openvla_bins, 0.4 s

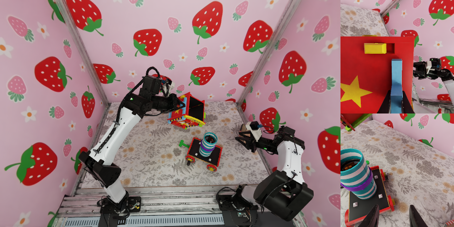R 372 122 740, -66 -18 73, 69 -54 48, 41. L 54 -37 650, 82 6 57, 57 -20 -79, 12. Camera 863, 1 -67 -74

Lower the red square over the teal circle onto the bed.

128 128 128 128 128 128 108 149 130 124 91 165 125 0
